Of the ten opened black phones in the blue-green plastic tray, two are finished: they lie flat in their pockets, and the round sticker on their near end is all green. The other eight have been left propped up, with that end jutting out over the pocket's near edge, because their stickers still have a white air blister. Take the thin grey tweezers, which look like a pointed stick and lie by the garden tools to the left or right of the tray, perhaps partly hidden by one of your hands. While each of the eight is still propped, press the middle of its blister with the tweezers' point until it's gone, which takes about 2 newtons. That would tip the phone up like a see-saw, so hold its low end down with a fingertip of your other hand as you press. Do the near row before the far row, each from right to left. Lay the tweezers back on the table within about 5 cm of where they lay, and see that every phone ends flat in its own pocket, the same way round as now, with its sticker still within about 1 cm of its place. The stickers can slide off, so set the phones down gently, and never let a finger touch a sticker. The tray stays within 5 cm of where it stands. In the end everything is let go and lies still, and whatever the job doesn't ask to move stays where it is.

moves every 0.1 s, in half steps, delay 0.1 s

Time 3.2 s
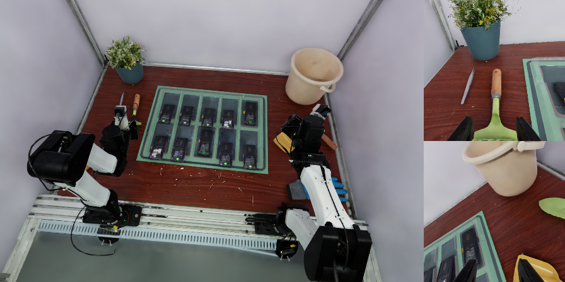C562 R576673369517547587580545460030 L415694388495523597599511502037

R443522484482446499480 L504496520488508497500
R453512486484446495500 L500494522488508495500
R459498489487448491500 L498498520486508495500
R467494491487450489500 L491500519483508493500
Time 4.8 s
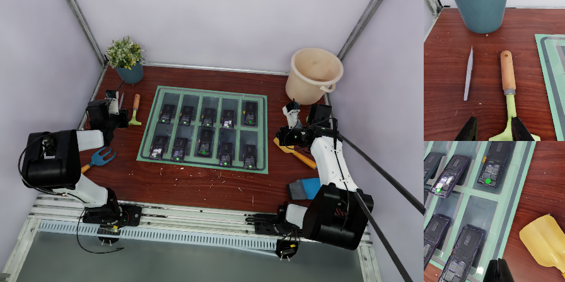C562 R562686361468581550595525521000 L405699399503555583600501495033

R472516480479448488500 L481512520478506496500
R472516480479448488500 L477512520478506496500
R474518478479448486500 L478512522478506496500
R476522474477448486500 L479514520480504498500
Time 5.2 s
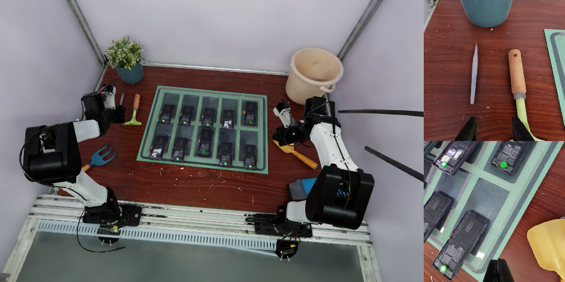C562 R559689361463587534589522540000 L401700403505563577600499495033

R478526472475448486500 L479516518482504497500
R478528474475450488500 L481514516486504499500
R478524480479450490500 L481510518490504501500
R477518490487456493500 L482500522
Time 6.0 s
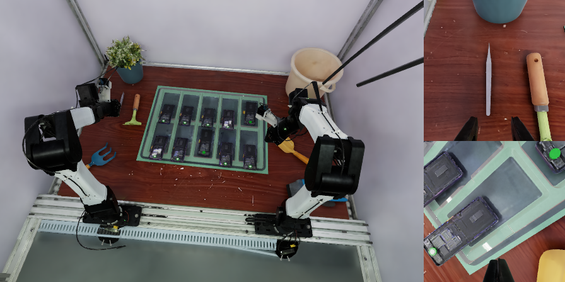C562 R554696362464593509569520569000 L395701408505570571600498495033

R490496505500490502500 L491486519506502504500
R492496503500492502500 L493486519506502502500
R492498499498494502500 L493488517506502502500
R492498497498494502500 L493488517506502502500
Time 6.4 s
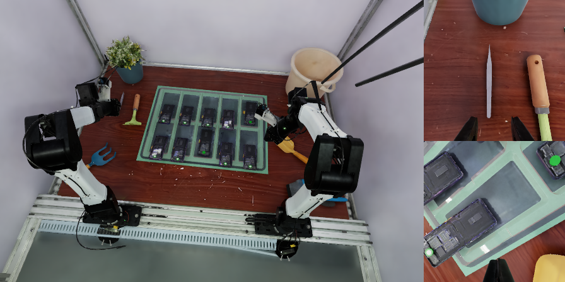C562 R554696363464593509567519572000 L395701409505570572600499495033

R492498497498494502500 L493488515506502502500
R492498497 L495490514506502502500
R492498495 L499492510
R494498494 L500496506
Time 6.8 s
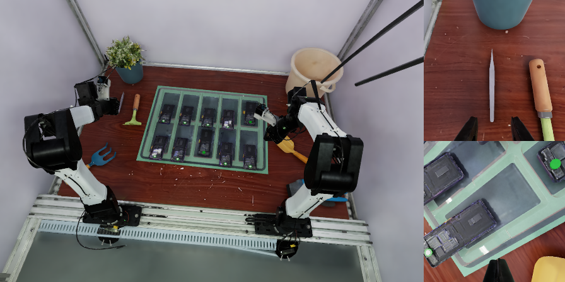C562 R553696363464593509565518574000 L394700410504568573600500495033

R496498494
R498498496
hold
hold
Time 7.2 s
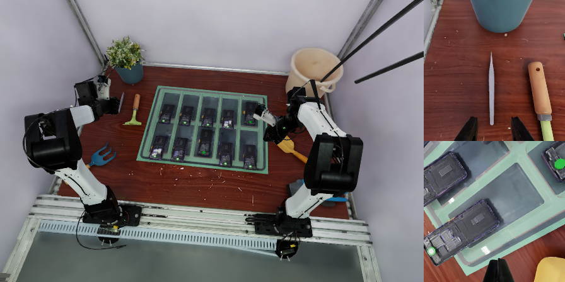C562 R553696363463593508565520574000 L394700411505568574600500494033

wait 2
L495492514504498502500
L492486531510498503500
L490486553514496505500
L489490567516496505500
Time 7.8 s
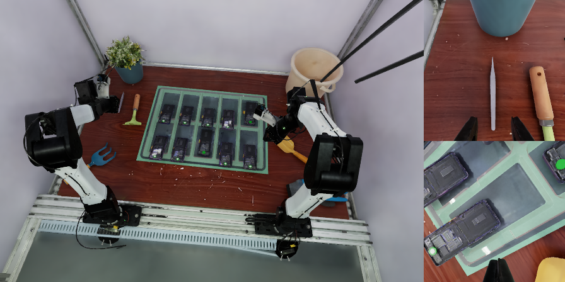C562 R552696363463592507564520574000 L393699414504566575600500494033

L493508567510496503500
L497524558504496502500
L502532546
L507534538
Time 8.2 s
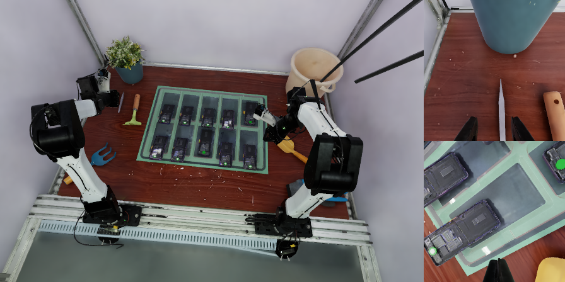C562 R552696363463592507564520574000 L391701424503563578600502495033

L508532529
L506526526500496498500
L505530516
L506534506496496498500
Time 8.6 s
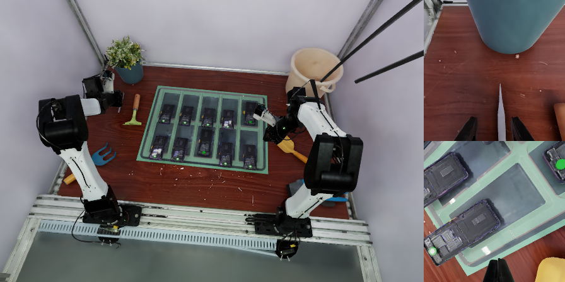C562 R552696363463592507564520574000 L392707428503563577600502494033

L508536497494498498500
L510538493492498499500
L510532493494498498500
L509530491494498498500
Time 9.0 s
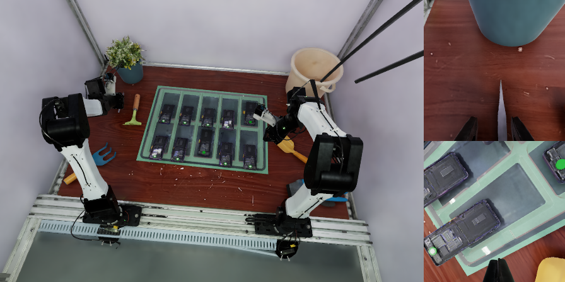C562 R552696363463592507564520574000 L392712428504565576600501495033

L509524491494498498500
L509524489494498498500
L509520491494498498500
L509518491494498498500
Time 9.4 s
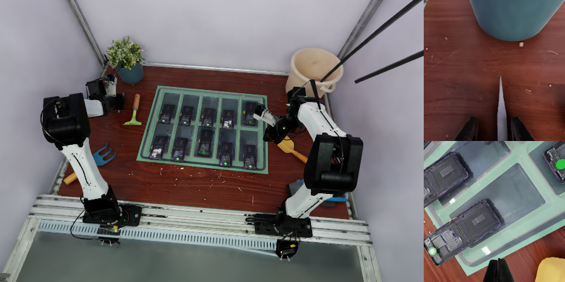C562 R552696363463592507564520574000 L392714428504566575600501494033

L509516491
L509514491
L509514491
L509514491
L507514491
L503514490
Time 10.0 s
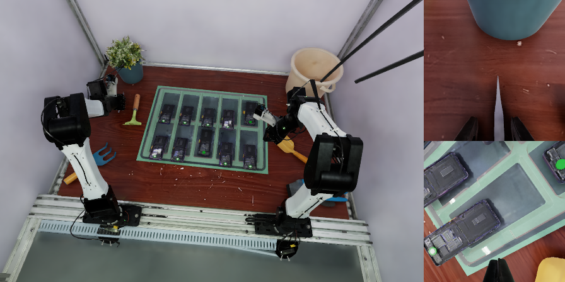C562 R552696363463592507564520574000 L393715428504566575600500494033

L501512490
L499512490
L499510492
L502506494
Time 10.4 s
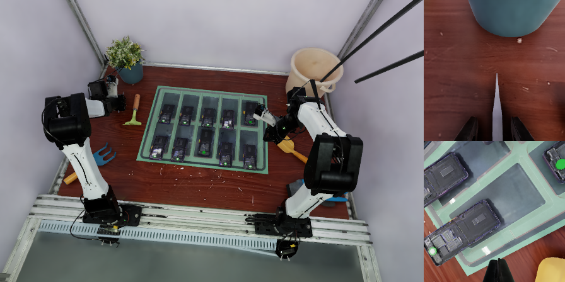C562 R552696363463592507564520574000 L393716427503567574600500495033

L502506494
L502506494
L502506494
L502506496
L502506496
L502506496
L502506496
L502506496
L502506496
L502506496498500500467
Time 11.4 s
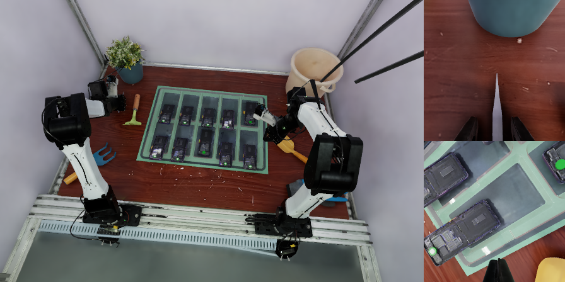C562 R552696363463592507564520574000 L393716427503567574600500495033

L502506496498500500467
L502506496498500498487
L502506496498500498493
L500506496498500500493
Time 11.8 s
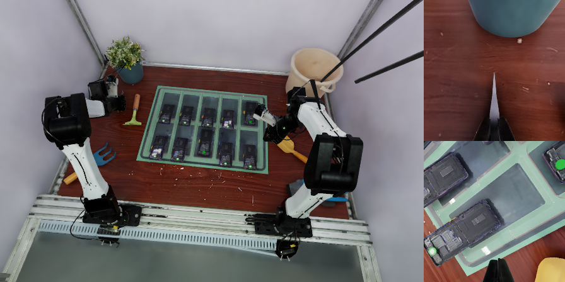C562 R552696363463592507564520574000 L393716427503567575600500496008

L500504496498500500493
L500504496
L500504496
L500506496
L500504496
L502506496
L500506496
L502504496
L502504496
L500504496
L502504496
L500504498
L500502498
R498500502 L500484502504500500493
L500466506506500502493
R496500504 L498442506510500501493
R494500506502500502500 L497416510514500503493
R490500507 L498422504510500501493
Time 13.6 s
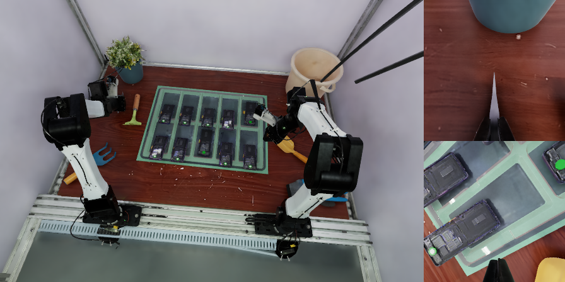C562 R552696363463592508564520574000 L393716425504569573600500496008

R489500507504500504500 L498426506506500502493
R485500507504498504500 L499402510506500502493
R480502506504498506500 L497378512506500502493
R476502504504498506500 L499358510506500500493
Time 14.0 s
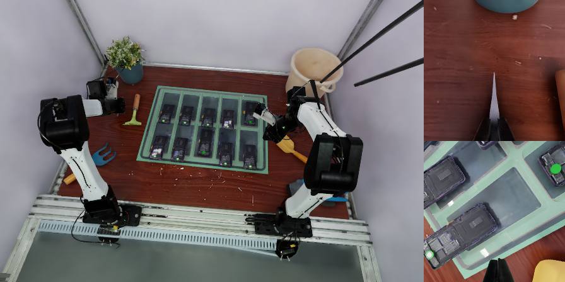C562 R552695364463592510565519574000 L394715419505576565600497496008

R474502502504498506500 L499342514508500499493
R472500502504498506500 L510322519518506503493
R472498504507498508500 L524312522527510506493
R472498502507498508500 L553336510533520507493
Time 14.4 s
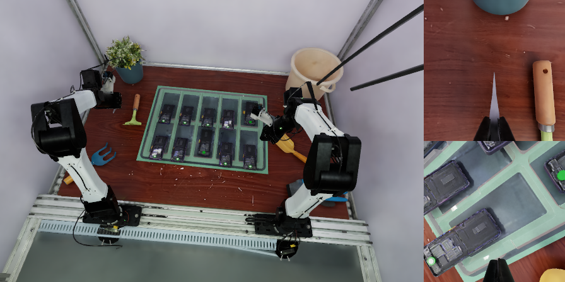C562 R549697364461592510564519575000 L396703415506582557600495496008

R472496502507498508500 L574358500535528511493
R472496500507496508500 L588386491535534513493
R472496500506496506500 L593410483531536514493
R474500498504498506500 L592424477527534514493
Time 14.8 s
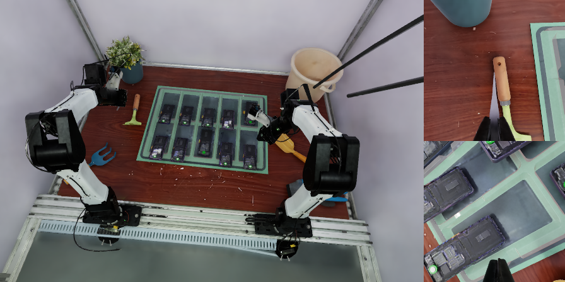C562 R546698364459591511563519576000 L409692408512581558598498482008

R476500498504498506500 L592428473525534514493
R478500498502498506500 L592428471523534512493
R480500498 L592430469523534512493
R482500497 L592432471523532510493
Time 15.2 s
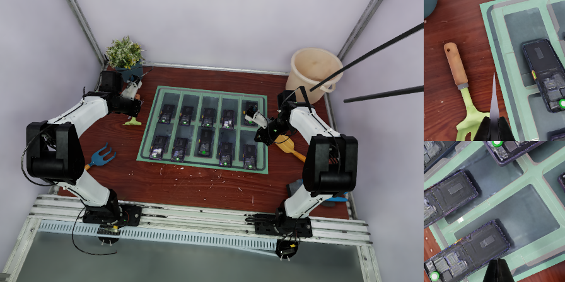C562 R544699364458590511562520576000 L425692396519584552593502463008

R484504497 L594436469523532510493
R486504497 L596436470523532508493
R486504497 L598436472523532506493
R486504497 L602434476520532502493
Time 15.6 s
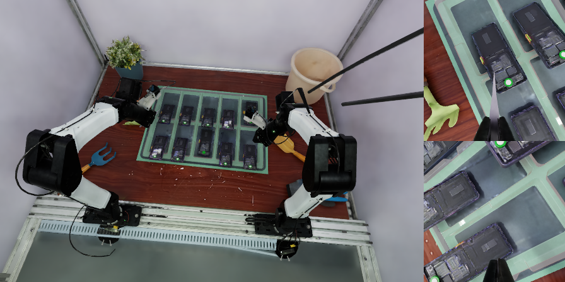C562 R543700364457590511562520576000 L442692384523587544583507445008

R486504495500498504500 L605434478520532500493
R488502497 L613430483520532498493
R490502497 L622424490522532494493
R490504497 L630426490519532492493
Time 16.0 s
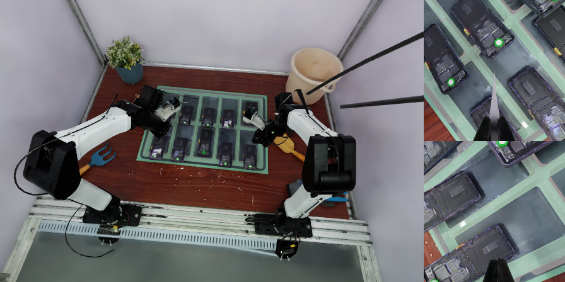C562 R542701363457590511561520576000 L457692372525590534569508428008

R490506495 L629444484513530493493
R490506495 L628452474510530493493
R490506497 L628450468509530491493
R490506497 L630444466507530487493
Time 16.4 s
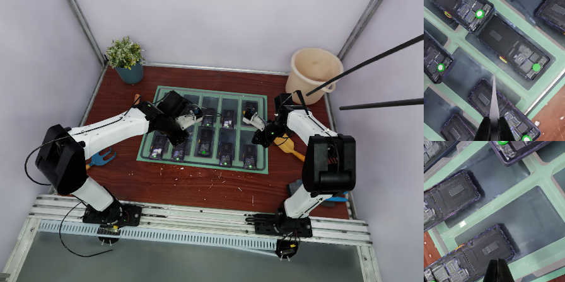C562 R542702363457590511561520576000 L475691362527593525552508415008

R490506497 L632442464507530487493
R492506497 L631444462503528488493
R492506497 L631450456501530488493
R490506497 L633450453501530488493
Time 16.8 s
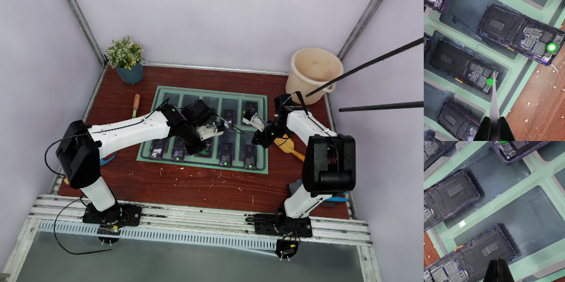C562 R542702363457590511561520576000 L491691350526595515534506406008

R492508495498498502500 L635450451499530486493
R492508495 L635448459500528480493
R492506495 L634448467502526478493
R492508495 L631450482506522471493
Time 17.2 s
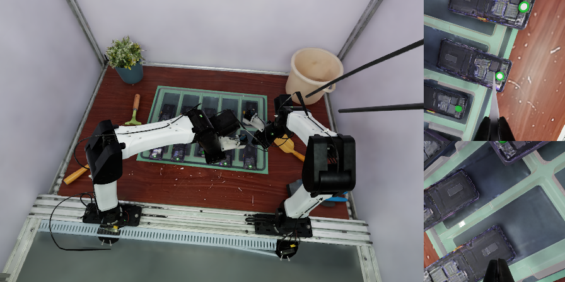C562 R542702363457590511561520576000 L508690340524597507518502402008

R492508495 L636448491509520465493
R492508495 L620462501511516463493
R492508495 L611472507511512463493
R492508495 L585482513511508467493
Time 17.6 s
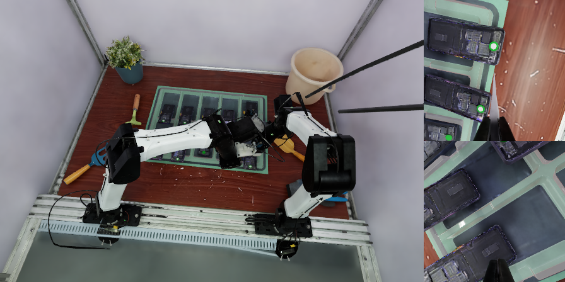C562 R542703363457589511561520577000 L520692335526596504508502400008

R494506496 L570484519510504469493
R498504498496500502500 L558476518510502471493
R498504500 L547476516508502473493
R500504500 L545472515506502475493
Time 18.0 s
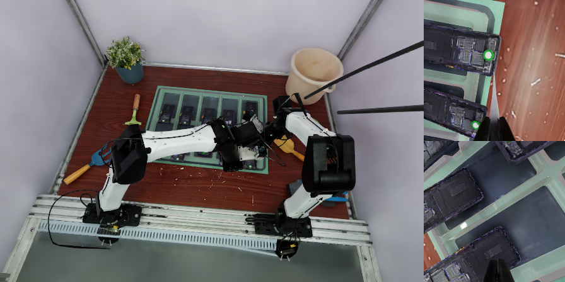C562 R541704362456589510560521577000 L522697334527596504507502400008

L543468515506502477493
L547462516508502475493
L547462516508502475493
L547462516508502475493
R502498504 L547462516508502475493
R500496504 L547460516508502475493
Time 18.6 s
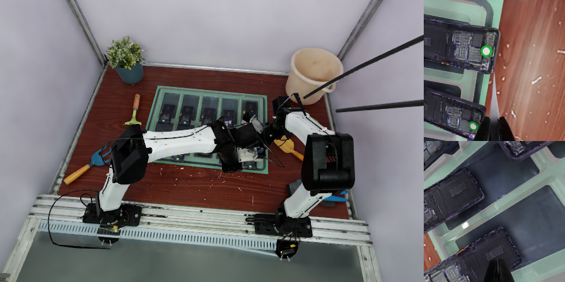C562 R541704362455589509560522577000 L521698334526597503507502400008

R500498504 L545462517506502475493
L541464515506502477493
L535466511505500482493
L525470510503500486493
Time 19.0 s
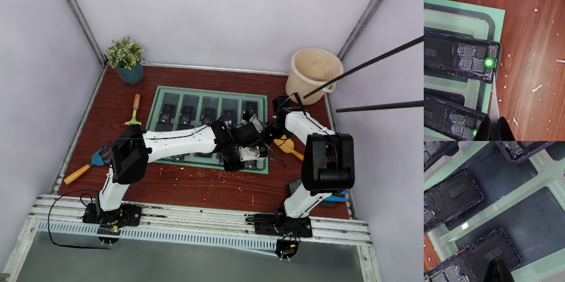C562 R541704362455589510560522577000 L525697335531595505506503400008

L515478507501500490493
L504488504
L498492500
L496494498
